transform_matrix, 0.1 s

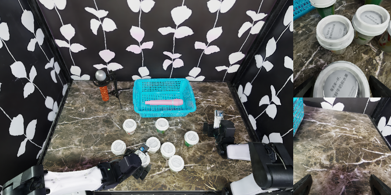R 372 -326 60, 87 -13 -47, -8 -99 13, 94. L 168 70 59, 56 -50 -66, -67 -74 -1, 89. Camera -124 67 879, 64 -2 -77, 0 -100 2
right matrix: 0.484 -0.078 0.871 0.372 0.075 -0.989 -0.130 -0.326 0.872 0.129 -0.473 0.060; gripper: 0.094
left matrix: 0.480 -0.674 0.561 0.168 -0.450 -0.738 -0.502 0.070 0.753 -0.012 -0.658 0.059; gripper: 0.089

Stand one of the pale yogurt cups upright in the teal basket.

right matrix: 0.484 -0.078 0.872 0.372 0.075 -0.989 -0.130 -0.326 0.872 0.129 -0.473 0.060
left matrix: 0.473 -0.687 0.551 0.169 -0.453 -0.726 -0.517 0.067 0.756 -0.005 -0.655 0.059; gripper: 0.081
